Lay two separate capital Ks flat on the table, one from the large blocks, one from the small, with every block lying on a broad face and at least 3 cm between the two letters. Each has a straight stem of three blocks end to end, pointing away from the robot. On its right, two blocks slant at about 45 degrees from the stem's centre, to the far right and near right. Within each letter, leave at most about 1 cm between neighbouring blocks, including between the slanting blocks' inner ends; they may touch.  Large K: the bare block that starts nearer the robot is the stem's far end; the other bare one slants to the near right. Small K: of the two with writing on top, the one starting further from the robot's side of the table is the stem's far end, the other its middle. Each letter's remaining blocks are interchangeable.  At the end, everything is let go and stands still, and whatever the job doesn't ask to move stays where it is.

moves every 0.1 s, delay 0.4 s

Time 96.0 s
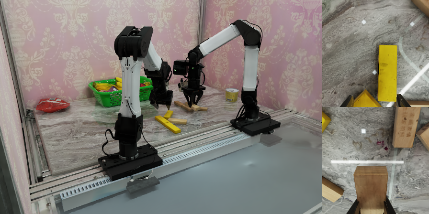C521 R539609537499600499587501550029 L502610534511587548598500478048

R463494502 L463489491496500502500
R463495502 L464488493497501501500
R463496502 L464487495497501501500
R463497502 L464486496497501501500
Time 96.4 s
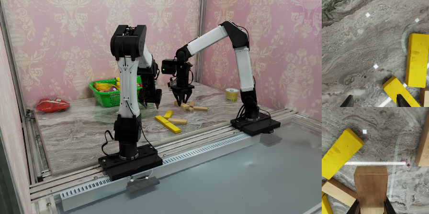C521 R525608539500600499587500550028 L489609532507590542599500484048

R464499502 L464488496497501501500
R465501502 L464492495496501501500
R468501502 L466496493495501501500
R479500500 L477497495496502500500
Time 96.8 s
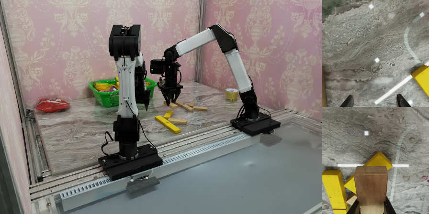C521 R512608541500600499587501550028 L476609530504593537599500488048

R485501499 L482500495496503500500
R488501498 L485500496496503500500
R485501499 L484499497496502500500
R487502499 L485498498497501500500
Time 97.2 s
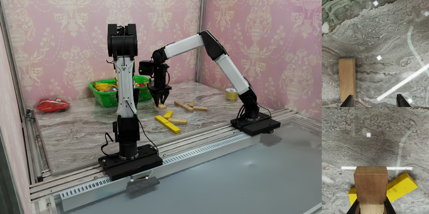C521 R498610543499600499587501550028 L463608529502594534600501492048

R492501498 L489497498
R496501498 L493498498498502499500
R497502497 L494499499498502499500
R497504497 L493500500
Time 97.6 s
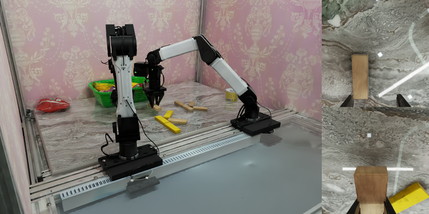C521 R493612543500600499587501550028 L458609528501595531600501493048

R496505497 L493500500498501499500
R495505498 L493500500
R494502498 L495498500
R494499499 L497497500
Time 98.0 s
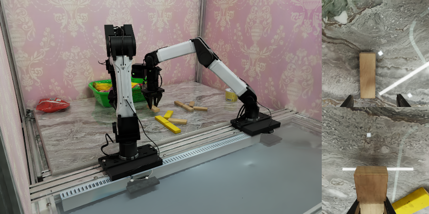C521 R491614543501600499587500550028 L455610528501596529600501493048

R494496499 L499495500
R494495499 L500495501
R495495499 L500495500
R495495499 L500495501
